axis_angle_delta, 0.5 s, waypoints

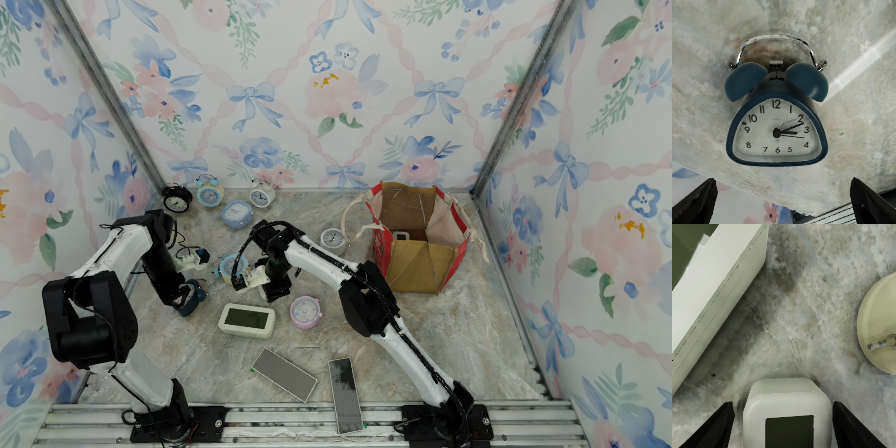R 333 146 26, -7 39 -92, 89 44 12, 70. L 293 383 89, -10 10 -99, -75 -66 0, 91. Camera -115 -43 877, 63 -1 -78, -1 -100 1

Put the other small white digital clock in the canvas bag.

right position: 0.1 -0.1 0.0; rotation: -0.31 -0.77 -0.55 1.1; gripper: 7.0
left position: 0.0 0.0 0.0; rotation: 0.93 -0.27 -0.23 0.5; gripper: 9.2
